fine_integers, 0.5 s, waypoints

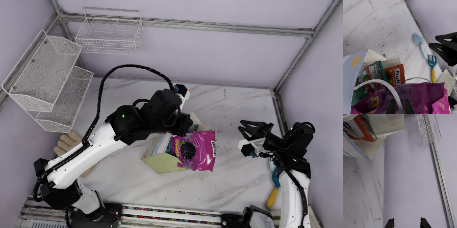R 298 -237 287, 63 75 -19, 33 -4 94, 28. L 251 -32 361, 45 -61 -65, -45 -78 43, 7. Camera -100 6 942, 55 3 -84, 8 -100 2
29789,-23728,28697,10492,19755,18097,2836,25055,-3157,36075,23921,-4130,7967,720

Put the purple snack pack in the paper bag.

29568,-23664,28869,10454,19831,18058,2800,25405,-3409,35351,23838,-3999,7747,318
